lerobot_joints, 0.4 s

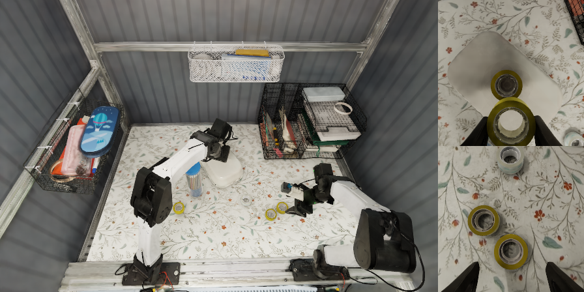R joints -7 78 41 -46 -34 -79, 231 -232 60, 15 55 -82, 97 -26 0, 70. L joints -33 114 101 -48 -7 -11, 428 48 146, 47 -17 -87, -34 -94 0, 47. Camera -133 62 889, 63 -1 -77, -2 -100 0
{"right_j1.pos": -6.9, "right_j2.pos": 78.4, "right_j3.pos": 41.5, "right_j4.pos": -46.3, "right_j5.pos": -33.8, "right_j6.pos": -79.1, "right_grip.pos": 78, "left_j1.pos": -33.0, "left_j2.pos": 114.0, "left_j3.pos": 100.9, "left_j4.pos": -47.8, "left_j5.pos": -7.4, "left_j6.pos": -11.5, "left_grip.pos": 53}

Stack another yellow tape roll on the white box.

{"right_j1.pos": -5.3, "right_j2.pos": 80.2, "right_j3.pos": 38.3, "right_j4.pos": -39.9, "right_j5.pos": -33.5, "right_j6.pos": -77.0, "right_grip.pos": 78, "left_j1.pos": -32.3, "left_j2.pos": 118.0, "left_j3.pos": 105.7, "left_j4.pos": -48.3, "left_j5.pos": -7.1, "left_j6.pos": -10.8, "left_grip.pos": 4}
